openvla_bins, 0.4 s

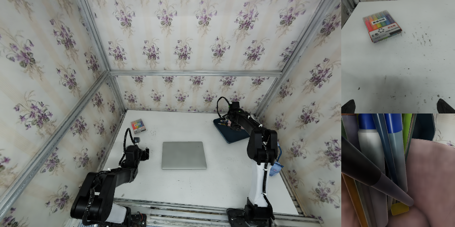R 492 64 987, 57 20 80, 25 -97 6, 86. L -202 227 887, -2 -25 97, 100 3 3, 95. Camera 862, -3 -70 -71

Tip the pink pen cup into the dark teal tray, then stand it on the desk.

126 123 126 110 151 107 215 128 128 128 128 128 128 255
